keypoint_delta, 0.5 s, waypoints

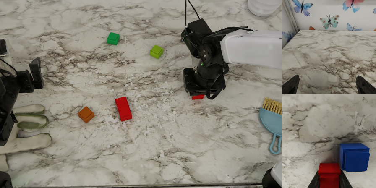R 164 677 420, -1 99 15, 100 -1 9, 31. L -322 594 456, -4 28 96, 100 0 4, 91. Camera 697, 0 86 52, 100 0 0

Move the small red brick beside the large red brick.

R404481486513500502492500500
